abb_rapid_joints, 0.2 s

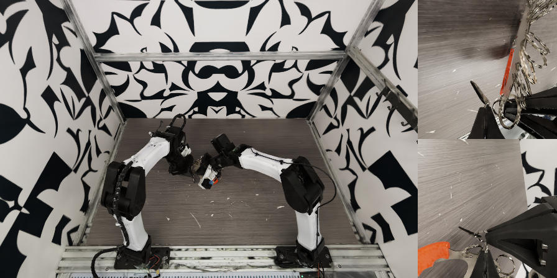R joints 42 117 86 -24 -37 -111, 311 101 118, -4 75 -66, 29 64 72, 1. L joints -15 105 80 -61 26 -14, 306 136 110, -10 -43 -90, -2 -90 44, 3. Camera -128 61 899, 63 -1 -78, -1 -100 1
T_ROB_R: MoveAbsJ [41.8,116.5,86.1,-24.3,-36.6,-111.2], vmax, fine, tool0;
T_ROB_R: g_MoveTo 1.5;
T_ROB_L: MoveAbsJ [-14.8,104.8,80.0,-61.5,25.6,-13.9], vmax, fine, tool0;
T_ROB_L: g_MoveTo 2.5;

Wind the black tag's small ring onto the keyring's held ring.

T_ROB_R: MoveAbsJ [42.5,116.5,85.9,-23.9,-36.0,-110.3], vmax, fine, tool0;
T_ROB_R: g_MoveTo 0.2;
T_ROB_L: MoveAbsJ [-12.6,103.5,77.5,-60.4,29.9,-12.6], vmax, fine, tool0;
T_ROB_L: g_MoveTo 0.0;
